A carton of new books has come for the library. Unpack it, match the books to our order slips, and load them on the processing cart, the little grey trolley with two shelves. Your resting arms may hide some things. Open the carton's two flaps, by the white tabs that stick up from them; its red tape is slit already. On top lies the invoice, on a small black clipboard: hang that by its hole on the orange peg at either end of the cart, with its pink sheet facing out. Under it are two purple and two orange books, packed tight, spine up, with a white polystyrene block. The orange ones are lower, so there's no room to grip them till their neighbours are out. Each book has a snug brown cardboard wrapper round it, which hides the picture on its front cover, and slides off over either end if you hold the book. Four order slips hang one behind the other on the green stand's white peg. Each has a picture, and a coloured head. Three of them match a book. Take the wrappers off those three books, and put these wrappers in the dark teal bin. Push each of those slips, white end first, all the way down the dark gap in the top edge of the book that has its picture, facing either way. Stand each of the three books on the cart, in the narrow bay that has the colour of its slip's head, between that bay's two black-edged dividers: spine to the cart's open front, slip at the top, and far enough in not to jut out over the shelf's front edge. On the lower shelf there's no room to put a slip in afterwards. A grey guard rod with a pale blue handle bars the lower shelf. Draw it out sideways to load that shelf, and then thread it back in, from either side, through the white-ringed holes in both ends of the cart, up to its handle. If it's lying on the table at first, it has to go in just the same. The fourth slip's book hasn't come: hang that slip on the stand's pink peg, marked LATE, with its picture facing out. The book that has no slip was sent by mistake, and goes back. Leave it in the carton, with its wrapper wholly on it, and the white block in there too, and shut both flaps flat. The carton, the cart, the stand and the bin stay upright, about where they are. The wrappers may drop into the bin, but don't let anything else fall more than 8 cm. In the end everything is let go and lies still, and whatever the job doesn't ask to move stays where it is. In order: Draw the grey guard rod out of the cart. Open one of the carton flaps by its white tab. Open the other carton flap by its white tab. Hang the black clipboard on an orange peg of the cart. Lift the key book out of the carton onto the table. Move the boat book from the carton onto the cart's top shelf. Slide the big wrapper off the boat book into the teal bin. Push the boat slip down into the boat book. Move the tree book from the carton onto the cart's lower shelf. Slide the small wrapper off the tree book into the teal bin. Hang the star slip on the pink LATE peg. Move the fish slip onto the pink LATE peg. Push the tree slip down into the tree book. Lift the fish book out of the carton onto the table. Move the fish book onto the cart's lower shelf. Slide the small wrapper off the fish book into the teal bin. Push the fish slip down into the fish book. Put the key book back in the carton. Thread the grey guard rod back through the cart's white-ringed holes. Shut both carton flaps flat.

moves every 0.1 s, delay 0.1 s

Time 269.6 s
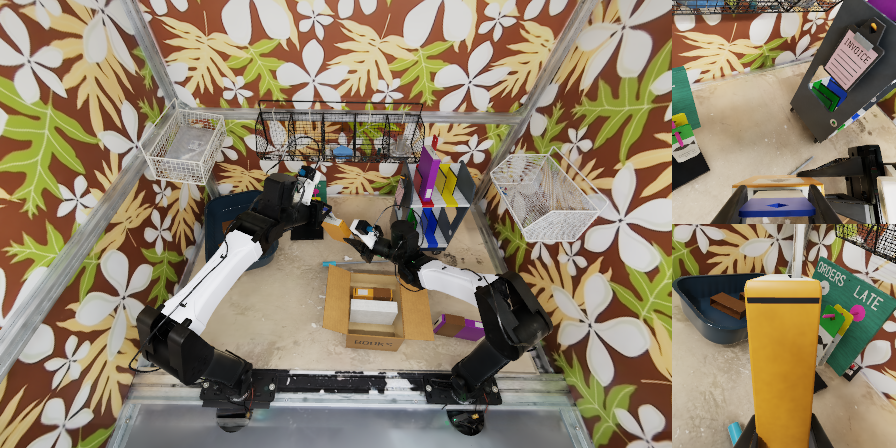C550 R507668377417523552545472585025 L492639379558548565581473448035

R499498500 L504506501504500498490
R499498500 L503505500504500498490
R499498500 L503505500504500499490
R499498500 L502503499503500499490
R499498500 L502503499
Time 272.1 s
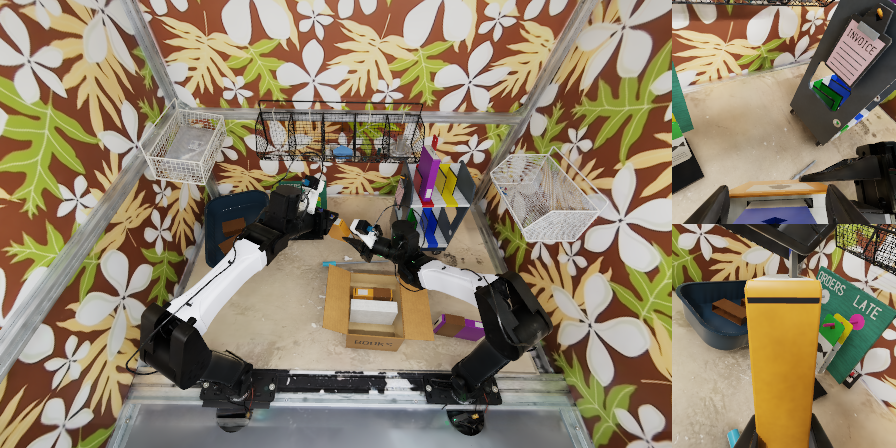C550 R506666377416519550544471585025 L494645380559545567580473447056

R504507504498502498490
R504507503498502498490 L500498501
R504507503498502498490 L500497501
R504507503498502498490 L500497502
R503506503498502498490 L495494494500500500500
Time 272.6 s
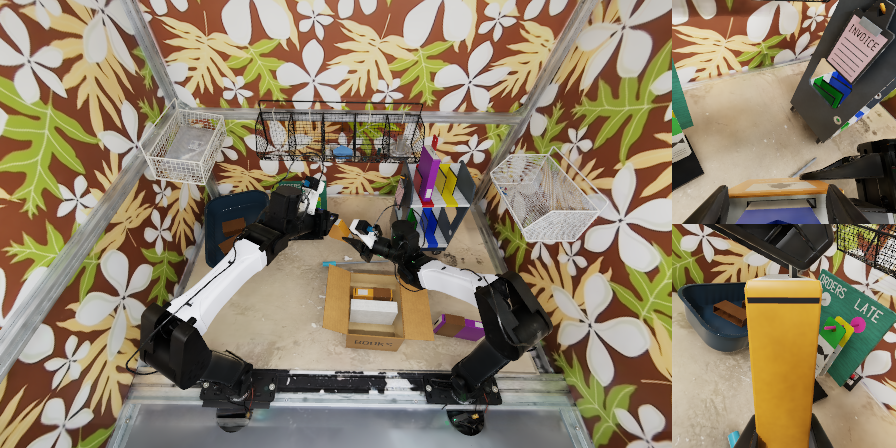C550 R506666377416519550544471585025 L494646379559546566581473447057

R502506502498502498490 L489491487
R501504501 L480483479
R501502501 L474473471503500500500
L477477476
R514498495500504501490 L484488481506503503505
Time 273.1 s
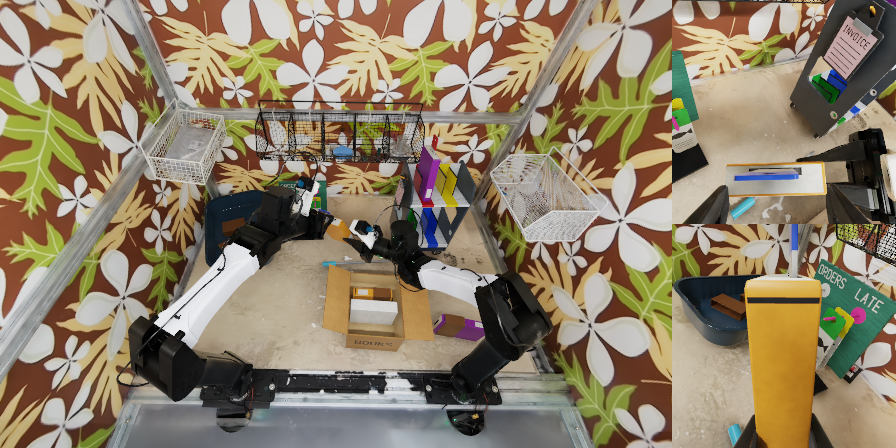C550 R507667377417522551545472585025 L490641374558546567581474447057

R527496489499507502490 L491501486509504507505
R539495484499510503490 L493508487511505510500
R545492481499512504490 L493506487514505511500
R544492481499513505490 L493498488517505510500
R542497481498513505490 L494495489518505509500
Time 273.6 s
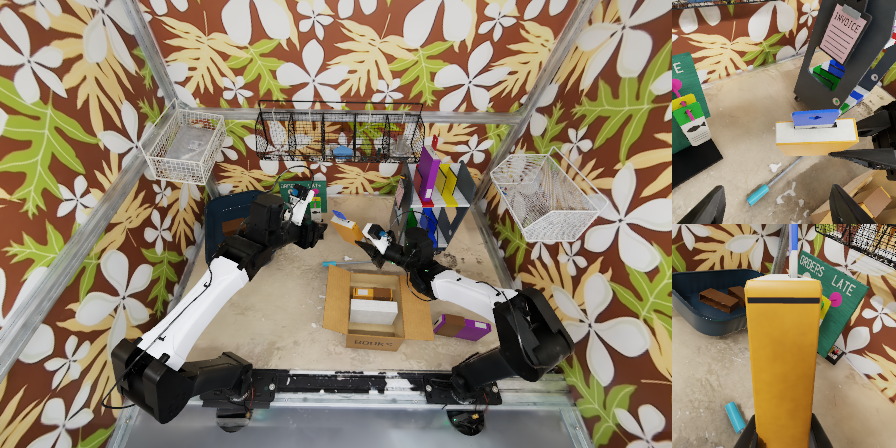C550 R518666373422521559553472580025 L486642368558545568580485442061

R543501483497513505490 L495495489519505510508
R544503484496514505490 L495496489519505510508
R544505485496514505490 L495497489518504510505
R544507485496515505490 L494497489519504510505
R545510487495516505490 L494497489519504511500
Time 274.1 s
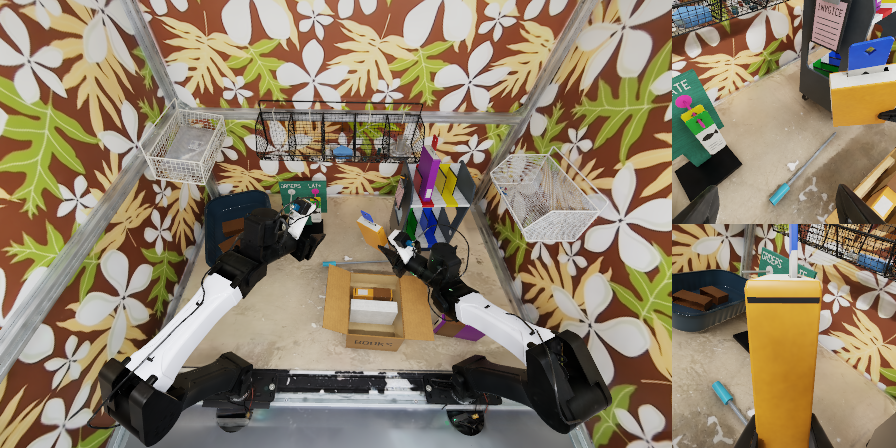C550 R535663367433517572568475569025 L485643363558540571576505435069

R542512488495515505490 L494497489518503510500
R543513490494517506490 L494497488519503511500
R544514491494517506490 L493498487520503511500
R538515493495515506490 L493498490518502510500
R539516495495516506490 L493498489519502511508
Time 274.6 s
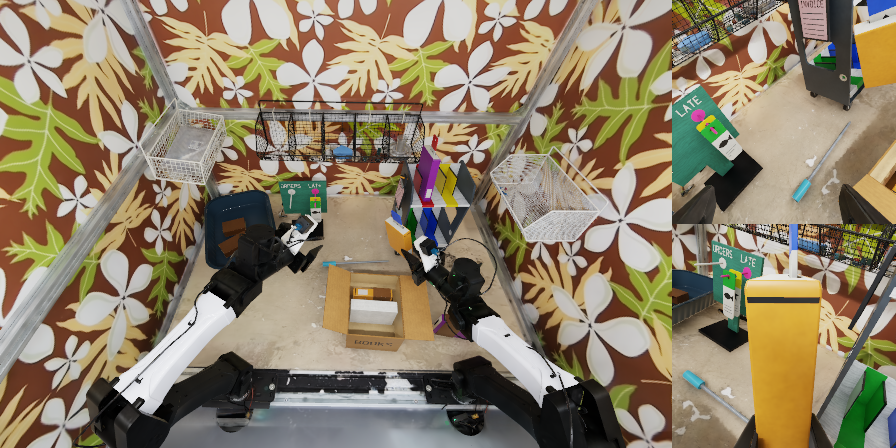C550 R552664363448515584582481554025 L483644357557534575570527434072

R540519496495517507490 L493498488520503512508
R533517496496515506490 L493498490517502510505
R535517498497516507490 L493498489518502510500
R537517499497518508490 L493499487520501512500
R530515499498514507490 L494501489516501509500
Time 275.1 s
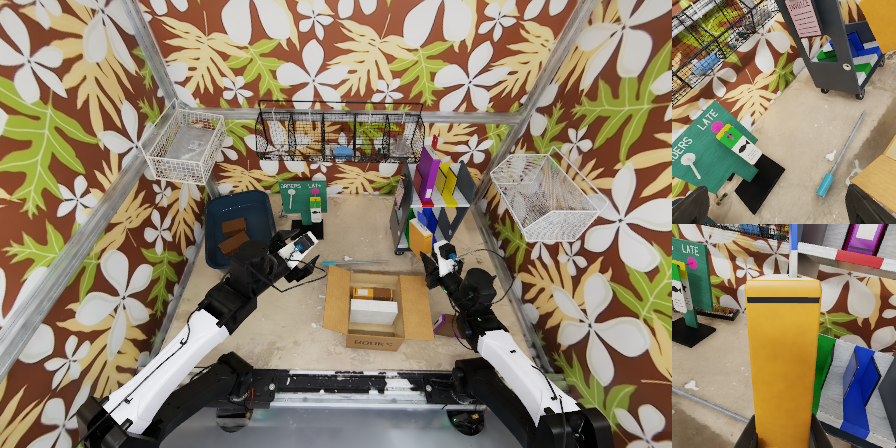C550 R566668362466515593592487536025 L481645352556527578562548438080

R532513501499516508490 L493501488517501510500
R531511502501516508490 L493500490517500511500
R527509502502514507490 L494502491515500509500
R526511503501514506490 L494501491514500509500
R522510503501512506490 L493500493513499508500
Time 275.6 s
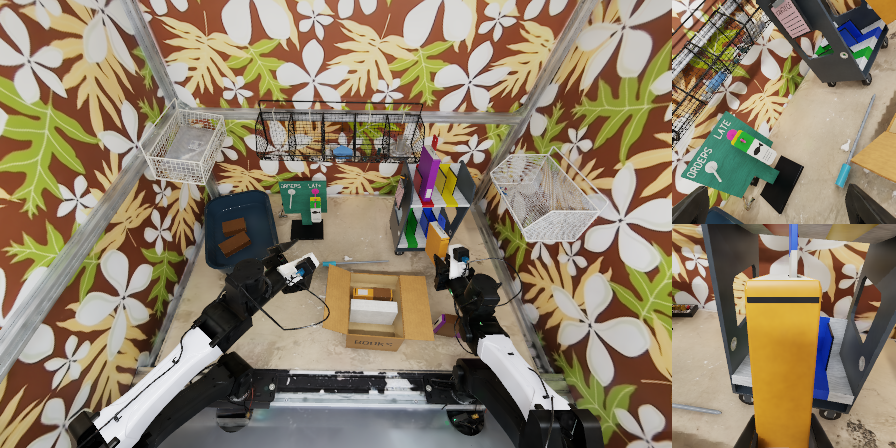C550 R578673363484517597598494518025 L479647347556521580552566446080

R521509503502512505490 L494501492513499507500
R519509502502511505490 L495501493511499506500
R515506500502508504490 L495500496509499505500
R510502499503506503490 L495500496509499505500
R506500498503504502490 L496501494509499504500
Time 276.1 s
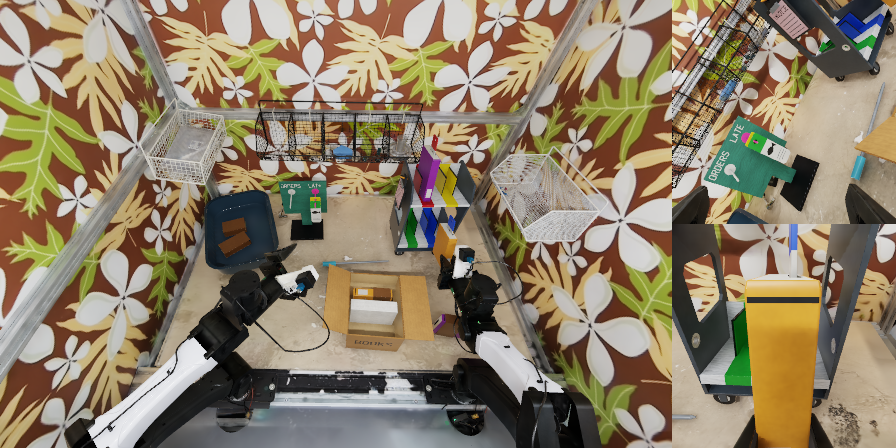C550 R585677365495519598600498506025 L478647343555516582545576454080

R503501498503502502490 L496503493509499505500
R502503498502501502490 L496502493510499505500
R501504497 L495501494510499505500
R501504497 L495500495508499503500
R501503498 L496501498506498502500
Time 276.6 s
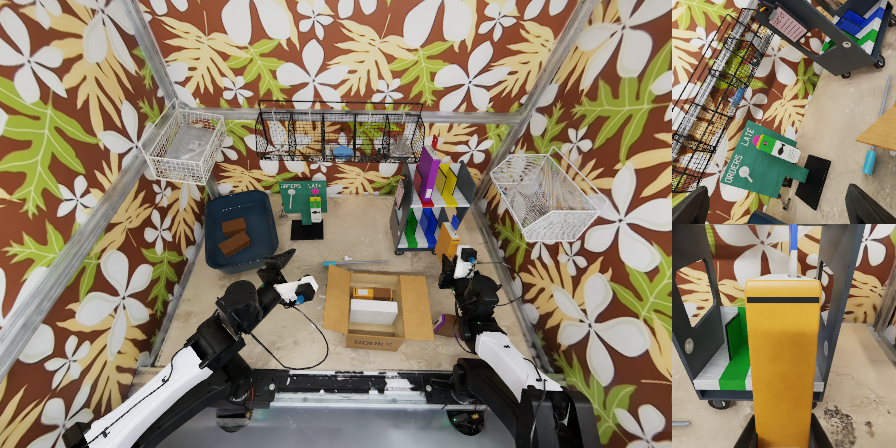C550 R586677365496517598600499504025 L477648340555512582540583461080

L497500500504498500500
L498500501503498500500
L498500501
L498499501
R500502499
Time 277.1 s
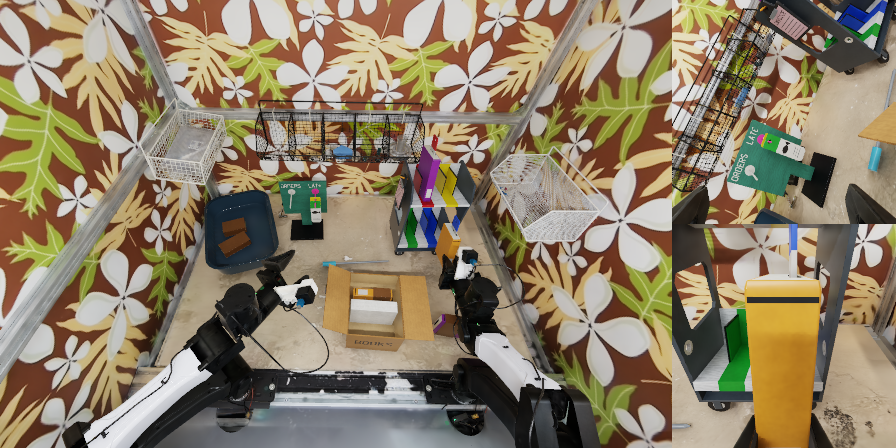C550 R586676365497515599600500503025 L477648340554511583538585464080

R500502499
hold
hold
hold
hold
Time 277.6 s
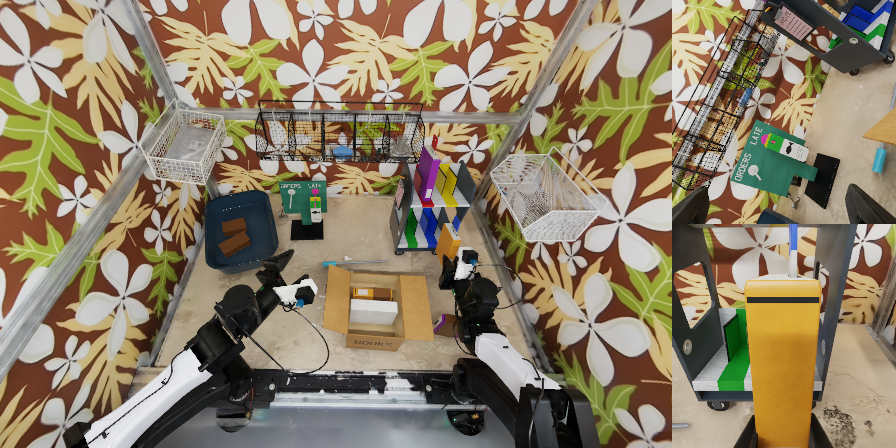C550 R586677365497515599600500503025 L476648340554509584539585466080

hold
R500499506
R500497512500501500490
R500496519
R500488524
R500478527506501500490
R500474528508501500490
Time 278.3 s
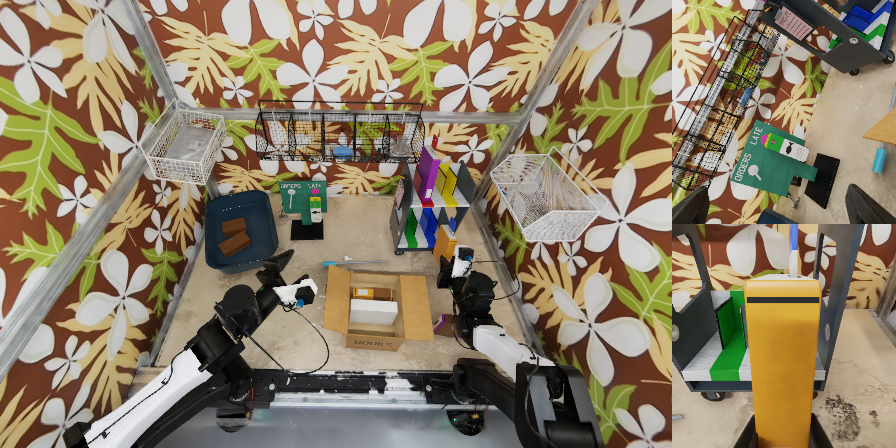C550 R586682368497522597600501503025 L476648340554509584540585466080

R499476527508501500490
R498480526507501500490
R498485524506500500490
R498486523506500500490
R498489521507500500490
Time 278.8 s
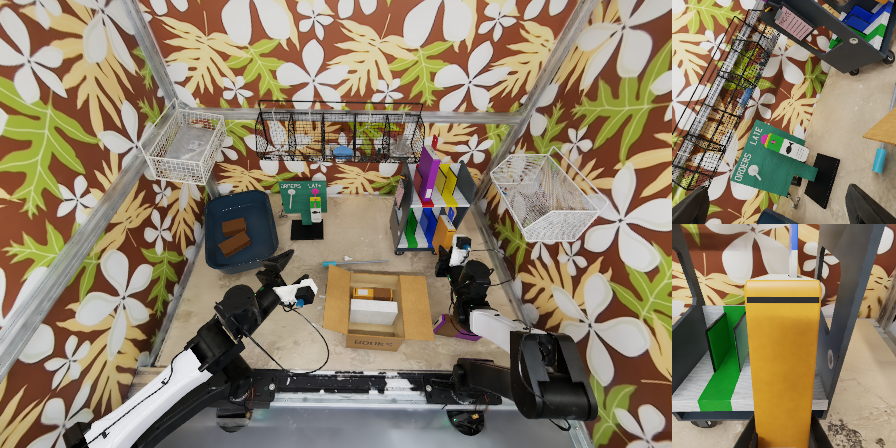C550 R587680376498521598600500502025 L476648340554509584540585466080

R498490520507500500490
R498491519507500500490
R498490519507500500490
R497487517507500500490
R497489515506500500490
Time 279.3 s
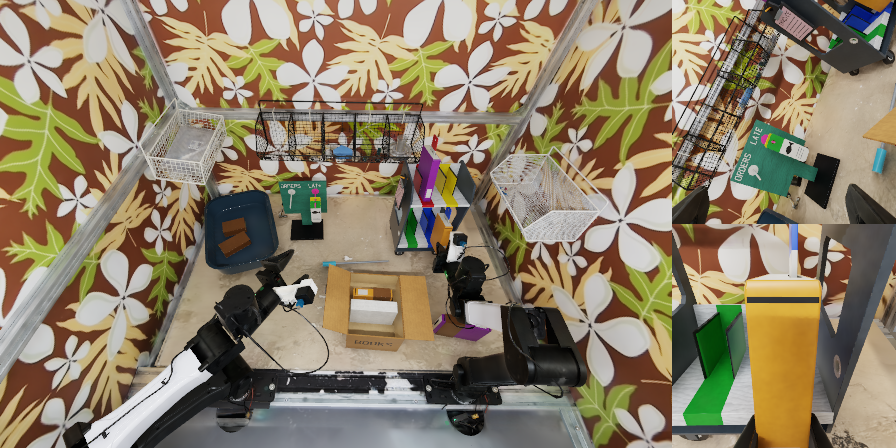C550 R587683381498521598600501502025 L476648340554509584540585466080

R497490513505500500490
R498492514505500500490
R498494514504500500490
R498493512504500500490
R498492509504500500490
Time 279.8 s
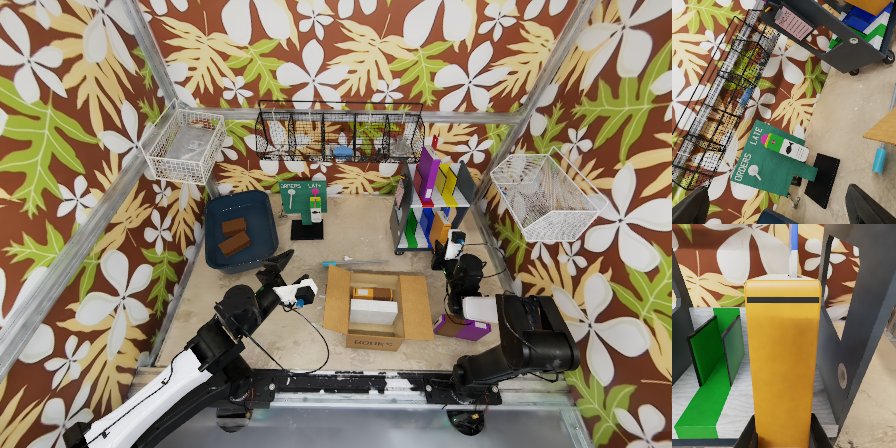C550 R587684384498520598600501502025 L476648340554509584540585466080

R498492507503500500490
R497492507503500500490
R498492507503500500490
R497492507503500500490
R498493506503500500490
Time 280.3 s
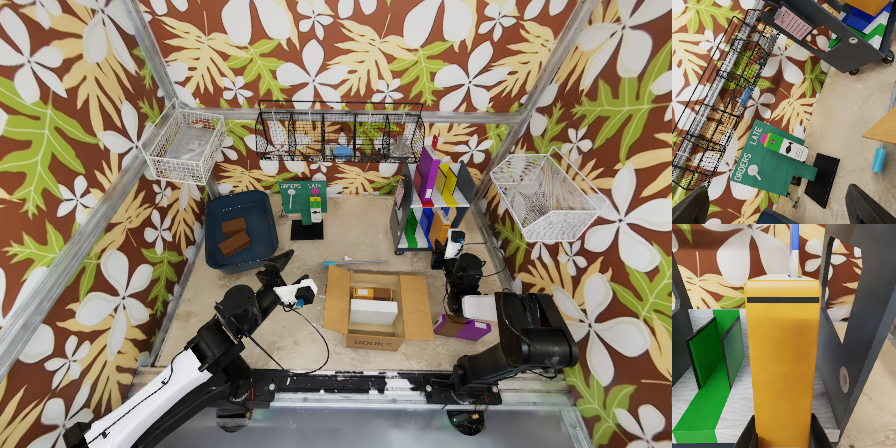C550 R587684385498519598600500502025 L476648340554509584539585466080

R499494504
R500497502
hold
hold
hold
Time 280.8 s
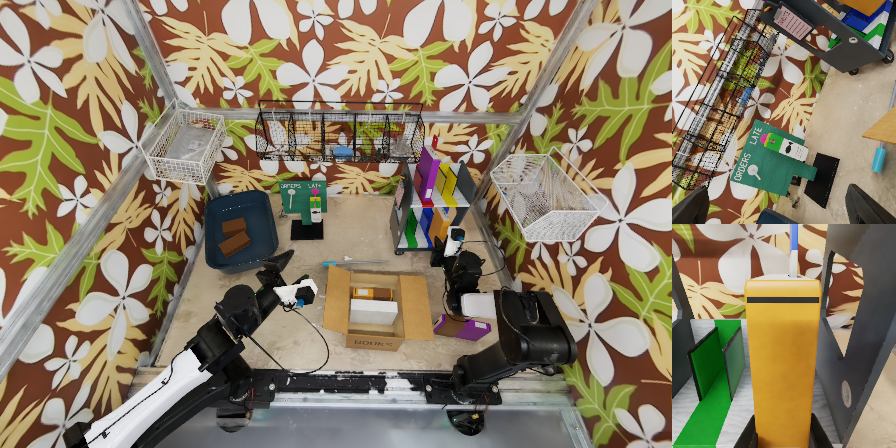C550 R586682386498517599600500502025 L476648340554509584539585466080

hold
R498501500
R497502501501500500490
R498502501
hold
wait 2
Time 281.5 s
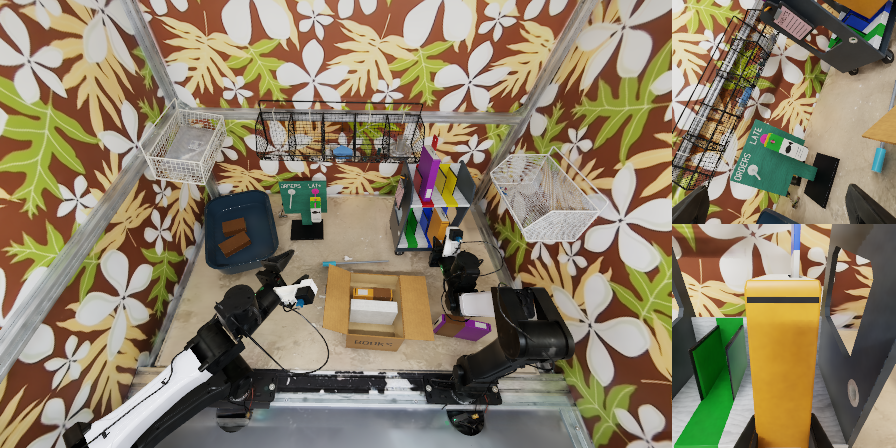C550 R585683387498516599600500502025 L476648340554509584539585466080

hold
hold
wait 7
R500501503
R500501506
R500500510
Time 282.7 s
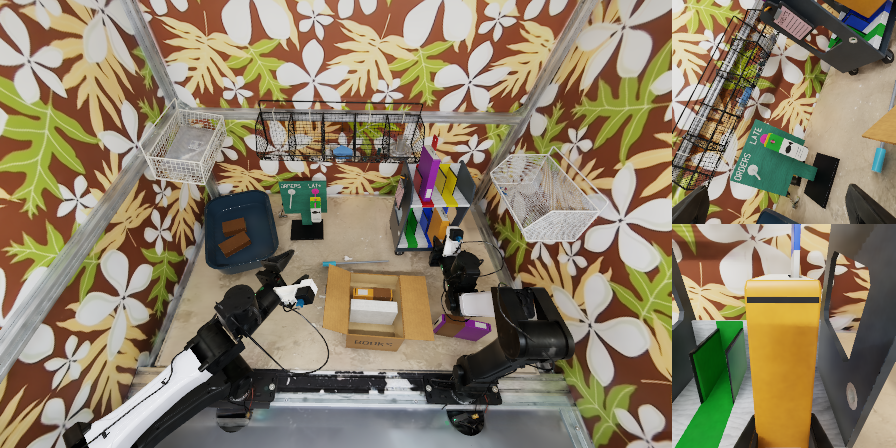C550 R585683387498516599600500502025 L476648340554509584539585466080

R500498514
R500497518
R500500519
R500504521
R499505523
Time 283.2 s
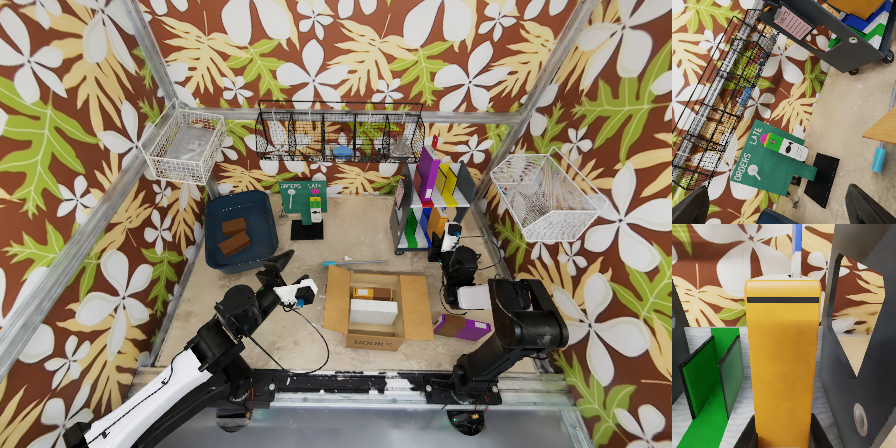C550 R586682391498515599600500502025 L476648340554509584539585466080

R499504523
R499502520
R499500516
R499501512
R499502509
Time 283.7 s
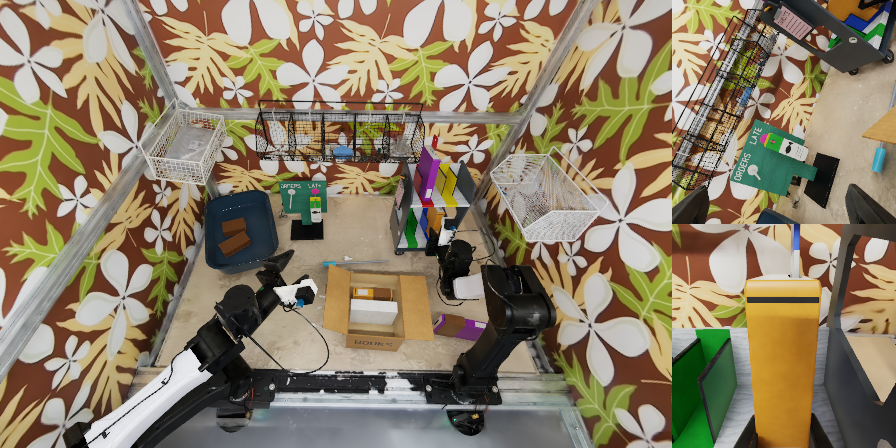C550 R586686399498517599600500502025 L476648340554509584539585466080

R499503507
R499504506
R499504506
R499505506
R499503505
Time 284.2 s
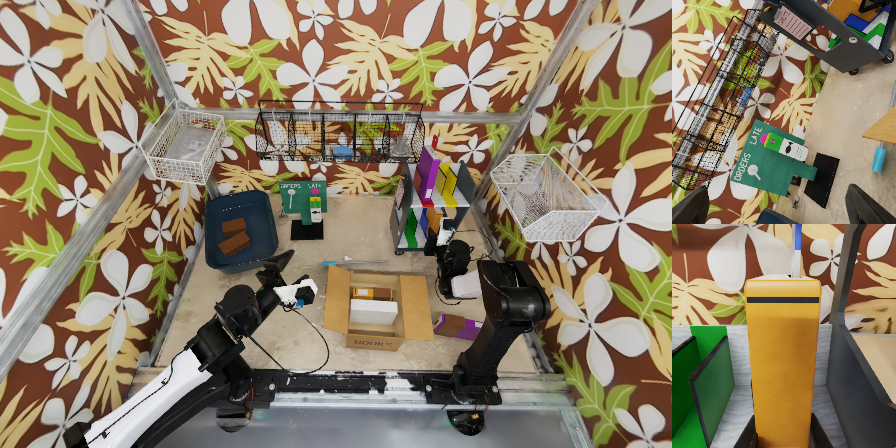C550 R586688401498516599600500502025 L476648340554509584539585466080

R499503504
R499502503
R499502503
R499502503
R499502503
R499502503
R499502502
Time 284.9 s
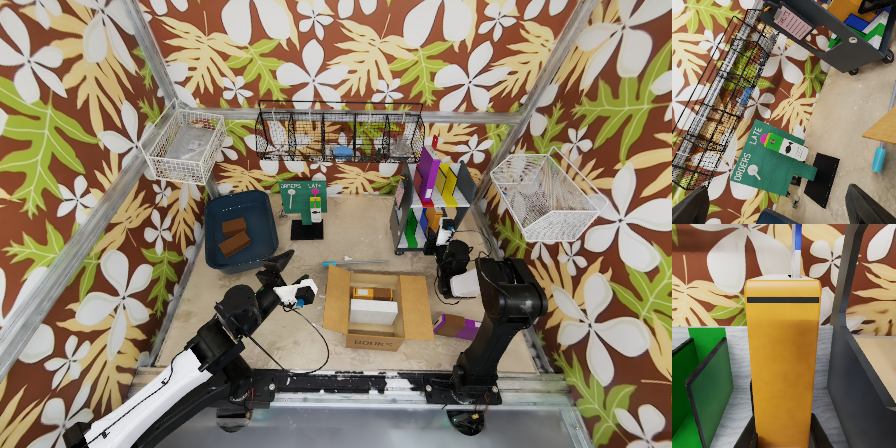C550 R586688401498515599600500502025 L476648340554509584539585466080

R499502501
hold
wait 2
R499501499499500500525
R499501499499500500525
R500502499499500500521
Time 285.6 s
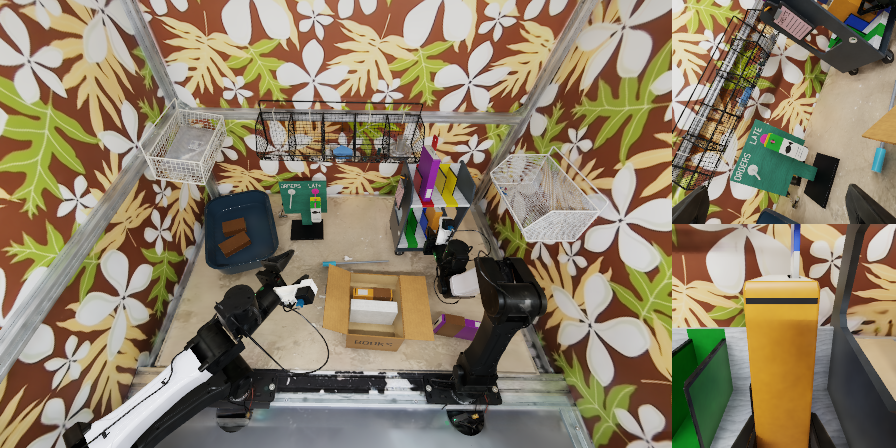C550 R585688402498515599600500502037 L476648340554509584539585466080

R500504498
R501505498
R501505498
R501503490
R501501482
R501498470
R502491464
R501491459497500500500
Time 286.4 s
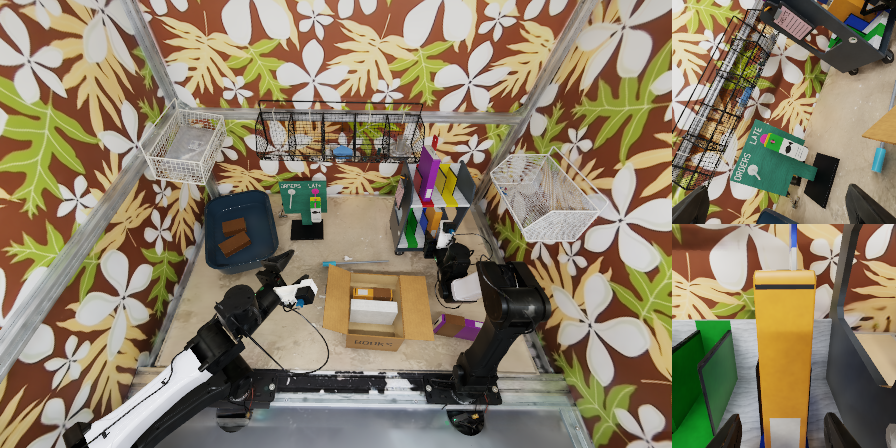C550 R585688397498516599600500502048 L476648340554509584539585466080

R501496456495499500500
R496501462488494496500
R490505469482489493500
R483505474479485489500
R480507474476483487500
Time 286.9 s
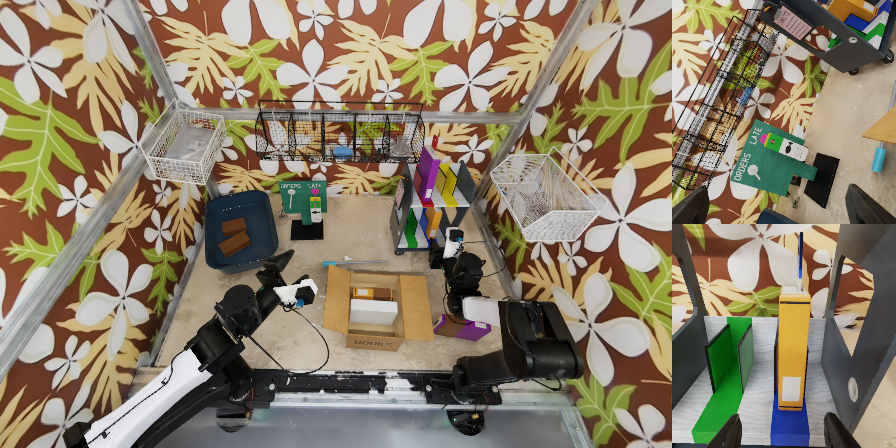C550 R584680383494519598600498506048 L476648340554509584539585466080

R476510475475481486500
R472513473475481485500
R468518471475480485500
R465519469476479485500
R466517469478479485495
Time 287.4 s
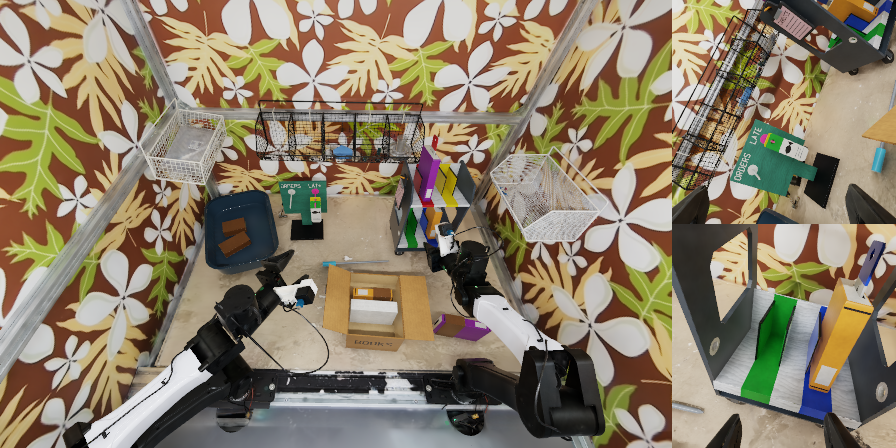C550 R575676377481541589595485527048 L476648340554509584539585466080

R465513469480479486495
R464512469481478486500
R465511469482478486500
R465512469482478486500
R465516469482479486500
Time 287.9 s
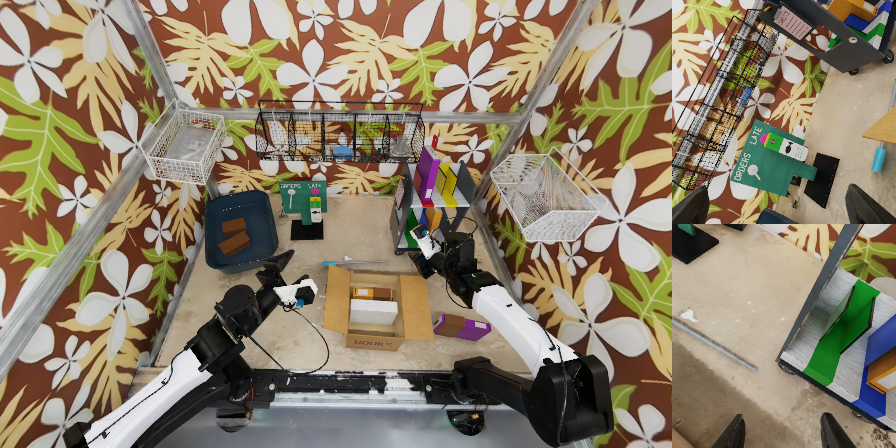C550 R560676369468560573581478554044 L476648340554509584539585466080

R466519469482479486500
R469519469483479486500
R471517470483479486500
R471516471484479486500
R472516470484478486500
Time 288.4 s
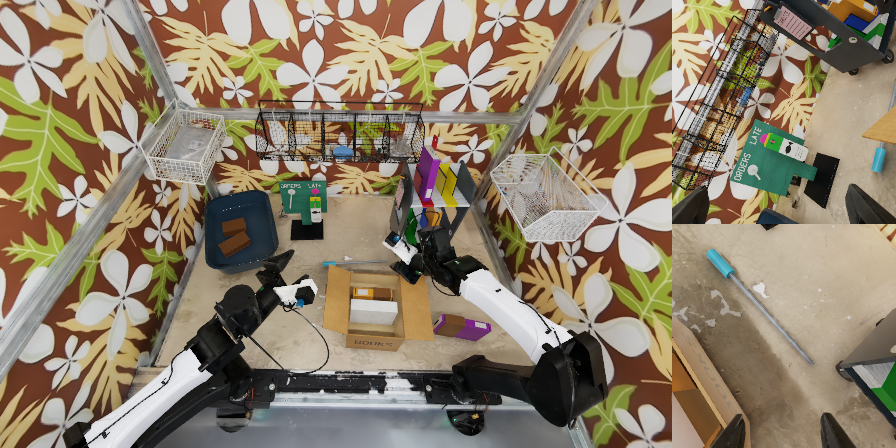C550 R544679360461576551560479577044 L476648340554509584539585466080

R474516469485478487500
R477516469485478487500
R479515469485478488500
R486513475487483491500
R489512475488484492500
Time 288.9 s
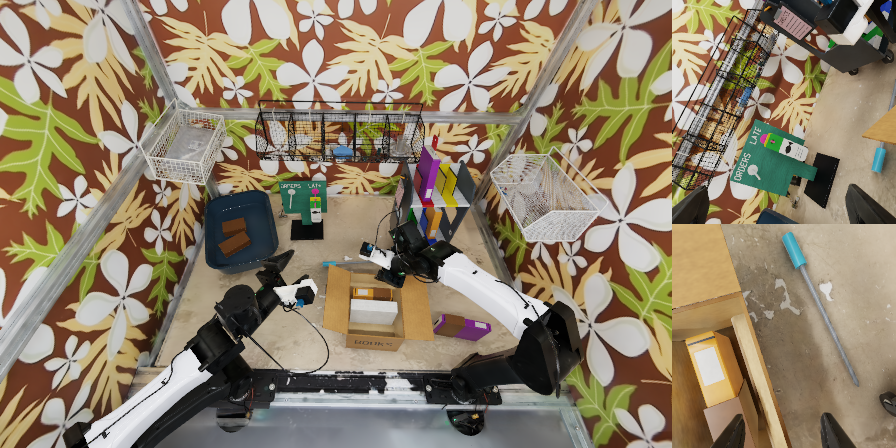C550 R531683353462587530535484592044 L476648340554509584539585466080

R491510476488485492500
R489509477489485493500
R492508480490488495500
R495508480490489495500
R496507481491490496500
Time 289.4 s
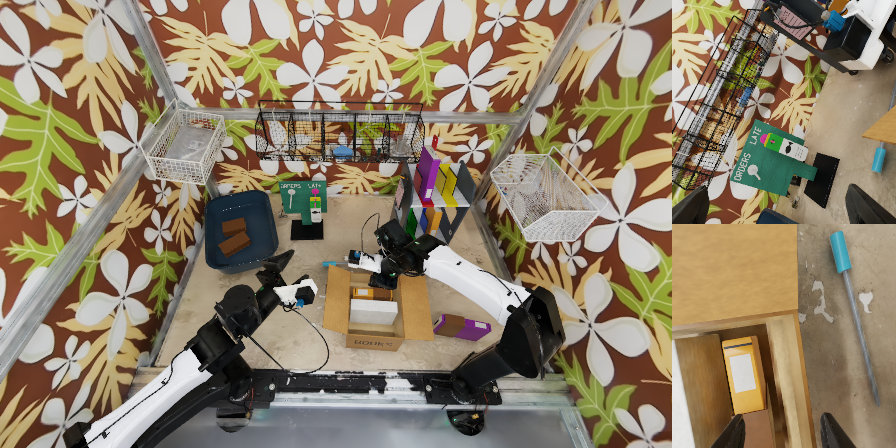C550 R527685349465592518521489597044 L476648340554509584539585466080

R494506482491490496500
R495507482491490496500
R495507483491490496500
R496506483491490496500
R498505484491492497500
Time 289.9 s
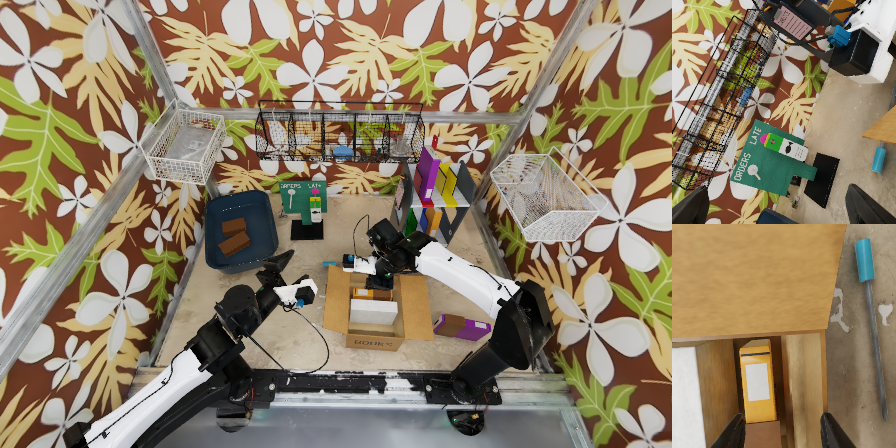C550 R523686347467594512511491599044 L476648340554509584539585466080

R500504485492494498500
R502504486493496498500
R502504487493497498500
R502504487494497498500
R502504488494497499500
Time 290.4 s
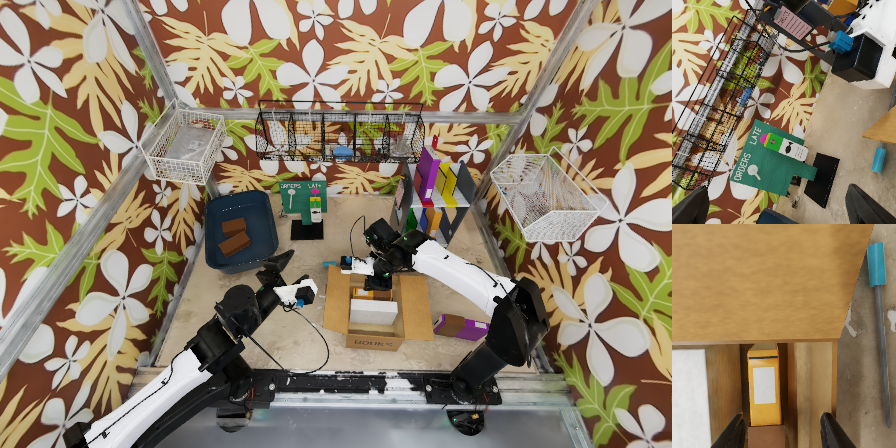C550 R523686346468594509508493599044 L476648340554509584539585466080

R502504490495497499500
R502503493496498499500
R501502496
hold
hold
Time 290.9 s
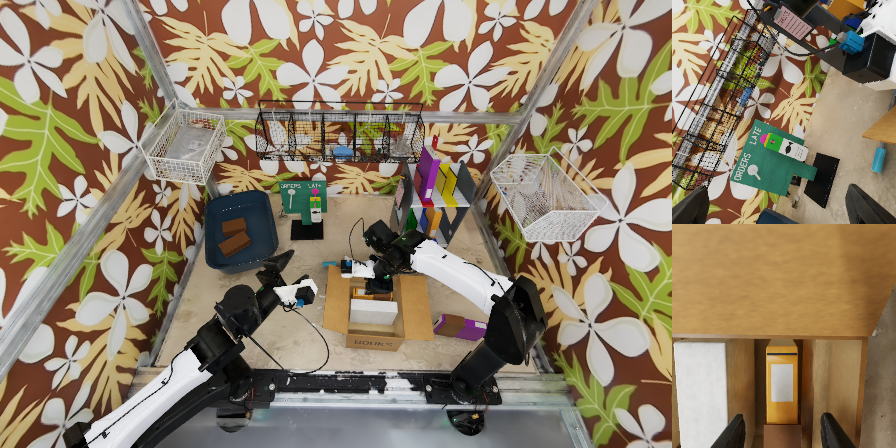C550 R523687343469595503505498600044 L476648340554509584539585466080

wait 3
R499505502
R498511502502500501500
R498516502
R499521500
R499521500
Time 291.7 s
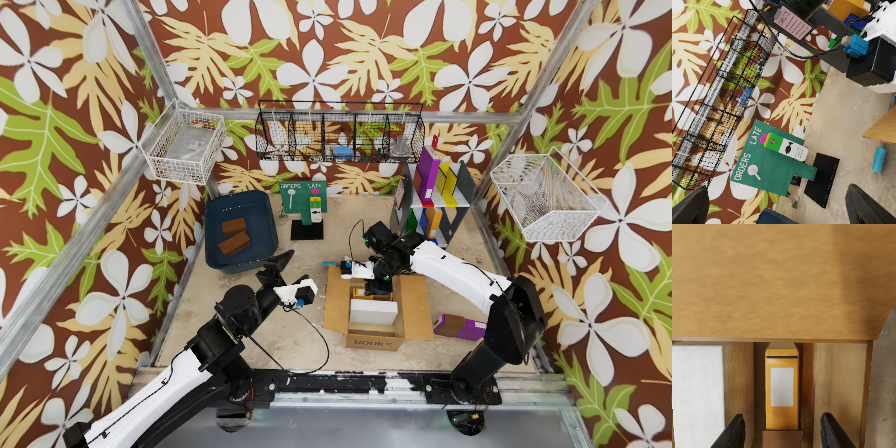C550 R523689344469595503505498600044 L476648340554509584539585466080

R499520501
R499519502
R500518501
R500516501
R501515500
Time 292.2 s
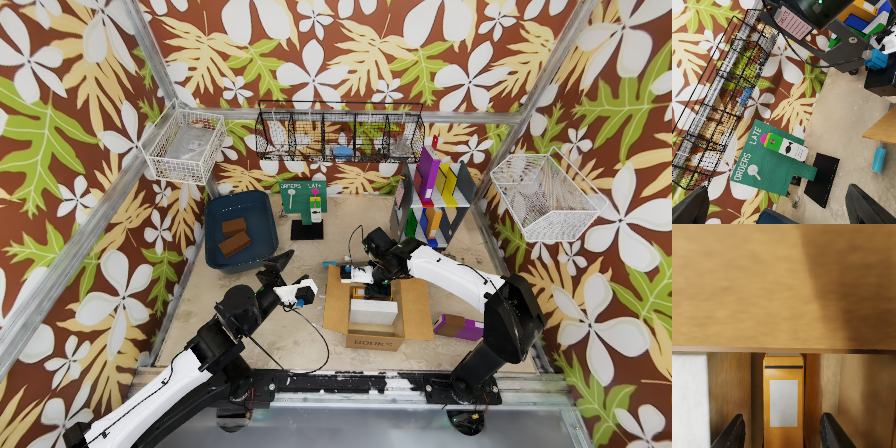C550 R523694343469595503505498600044 L476648340554509584539585466080

R502515500
R502516499499500499500
R502515499
R502512500
R503509499
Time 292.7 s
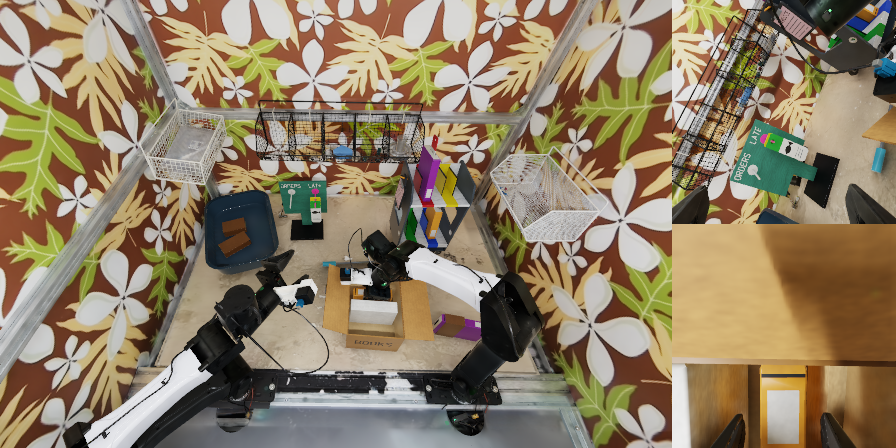C550 R523698343469595503505498600044 L476648340554509584539585466080

R503507499
R503507499
R503507499
R503506499
R501503500
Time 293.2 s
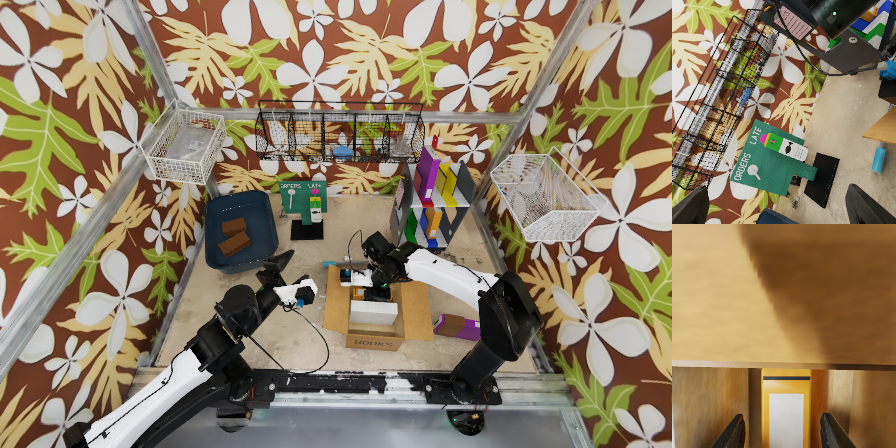C550 R523699343469595503504499600044 L476648340554509584539585466080

hold
hold
hold
R500501501501501500460
R500501501501501500460
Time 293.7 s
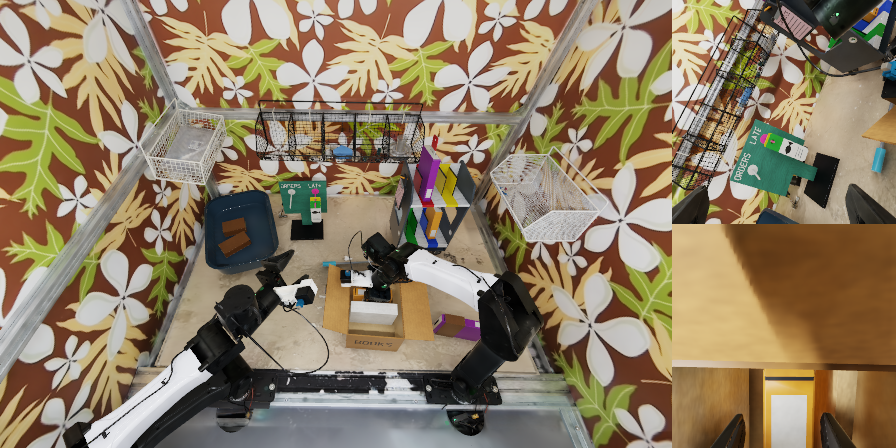C550 R523700343469595503504499600034 L476648340554509584539585466080

R501501500500501499476
R502501499500501499476
R502501499500501499476
R503495499
R504490498499501498490
R504484498
R503478498
R502470500
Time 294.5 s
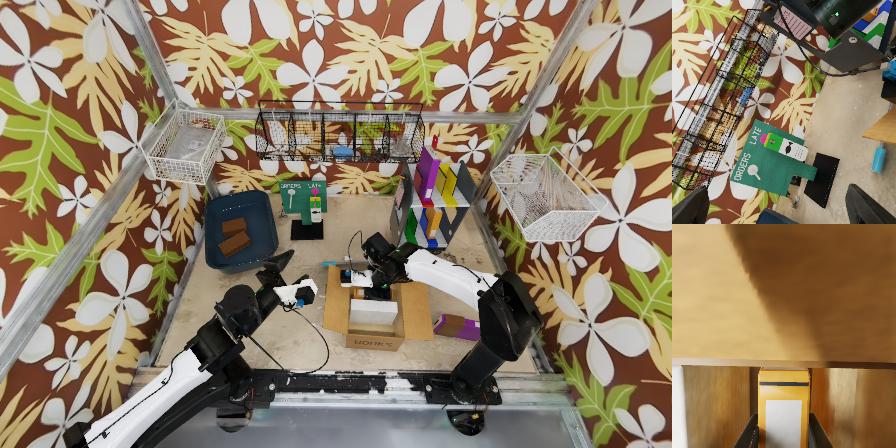C550 R524700342470595502504499600025 L476648340554509584539585466080

R500464501
R500458501
R501455499501500501490
R502446498
R503438496501500501490
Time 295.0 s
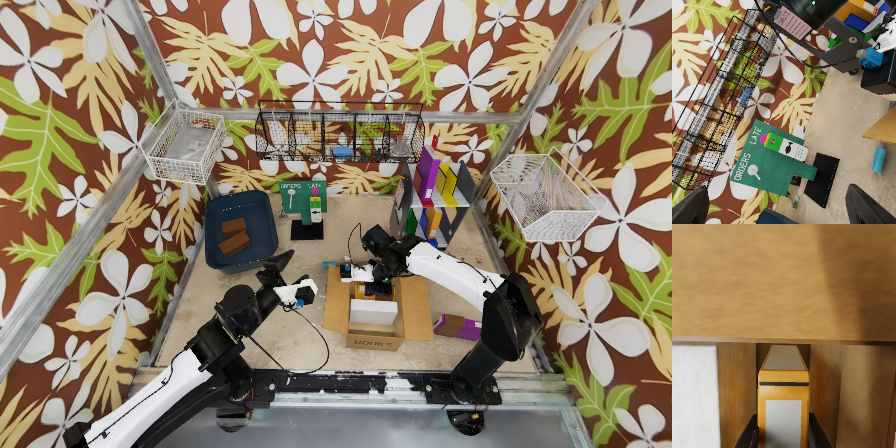C550 R524691343472596500504501600025 L476648340554509584539585466080

R503429496
R504424495502499501490
R516438502505497502490
R528458508507496502490
R539475512508495501490
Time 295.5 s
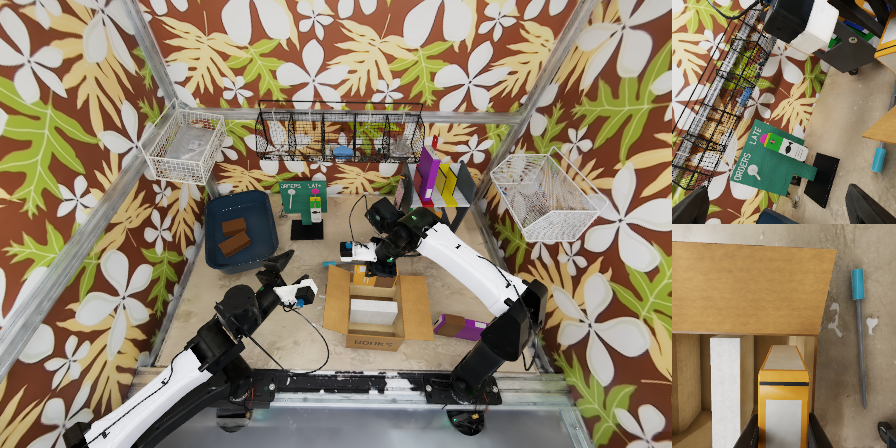C550 R523668346468594506504495600025 L476648340554509584539585466080

R531477509508495502490
R529477508511493503490
R530480508511492503490
R536483512512492503490
R529484511510493503490
